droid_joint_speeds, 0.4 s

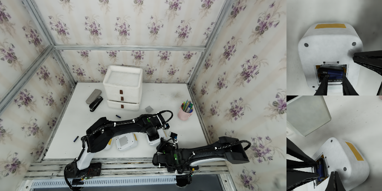R joints 86 53 10 -35 58 103, 149 -190 63, 88 9 -48, -14 -90 -42, 0. L joints -67 121 94 -43 5 10, 176 -143 61, 6 -32 -95, -98 -22 1, 20. Camera -145 -16 882, 64 -7 -77, -6 -100 3

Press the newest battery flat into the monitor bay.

[0.00, 0.00, 0.00, 0.00, 0.00, 0.00, 1.00, 0.00, 0.01, 0.00, 0.01, 0.00, 0.00, 0.80]
